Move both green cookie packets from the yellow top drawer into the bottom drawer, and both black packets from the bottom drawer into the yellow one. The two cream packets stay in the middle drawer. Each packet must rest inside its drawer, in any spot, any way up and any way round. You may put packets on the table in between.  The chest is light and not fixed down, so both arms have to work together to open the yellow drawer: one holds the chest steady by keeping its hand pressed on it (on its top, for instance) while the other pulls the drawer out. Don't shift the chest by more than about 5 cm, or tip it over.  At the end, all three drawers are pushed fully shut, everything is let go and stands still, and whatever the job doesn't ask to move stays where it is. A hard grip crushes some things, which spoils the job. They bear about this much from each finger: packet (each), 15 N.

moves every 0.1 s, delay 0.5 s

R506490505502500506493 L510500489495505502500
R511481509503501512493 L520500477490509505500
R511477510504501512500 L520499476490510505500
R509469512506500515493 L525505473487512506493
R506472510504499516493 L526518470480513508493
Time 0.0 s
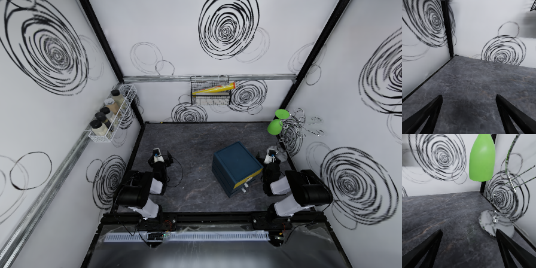C550 R607697372526515595596495474094 L436694375475516595596495526093

R505478507502499514500 L524523472480512508500
R502472505503499515493 L524522469480512509500
R500470503502499515494 L524526466477513510500
R500474502501499513500 L520523471479511509500
R497468499502499513493 L520513470481511509493
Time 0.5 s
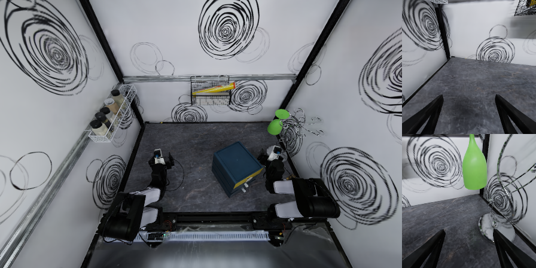C550 R610690374527513595596507472083 L442689368483518597598499518089

R493469495501499514493 L522510469481512510493
R492474495501500512500 L519507473484510509500
R487469492501499511493 L516504470485509509500
R481471489500498511493 L516504469484508509500
R483474489499499509500 L513503472486507508500
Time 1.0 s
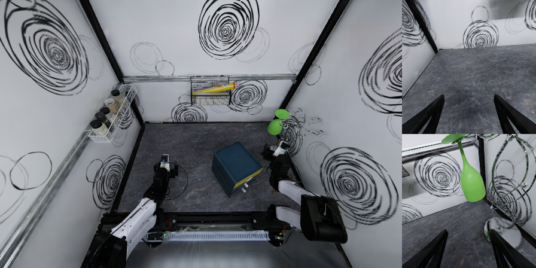C550 R611679376524512596594523474074 L453692357498534594600507500085

R482471484500500508493 L513500472487507507493
R480475481498500508493 L512500471487506508493
R480478481498500507500 L512497473489506507500
R480477477498500507494 L514497473489506507500
R479480474497500506494 L511499473488505507500
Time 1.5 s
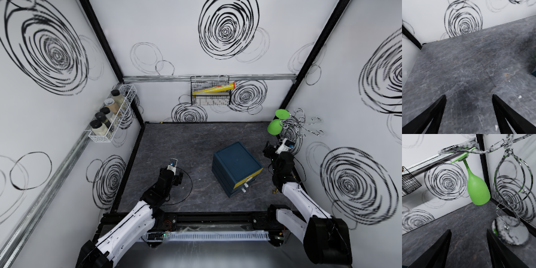C550 R606668372519514597591535477062 L465694346511551585596515478080

R480483474496500505500 L510498474488505507500
R481484470496499504493 L513496473488506507492
R482486468495499503493 L514496472488506507492
R485489469494499503500 L513496475490505507500
R486492467493497502493 L514497473489506507500
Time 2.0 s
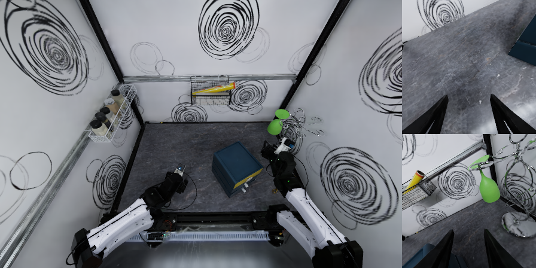C550 R595660366512516598589542482052 L473695335519564574590518461074

R488494464492496501493 L515496471488507507500
R492495469493497501500 L513495475489506505500
R494497468492496500493 L516495472488507505493
R496501466491495499493 L518497468486509507493
R499500471493497499500 L516496472489508505500
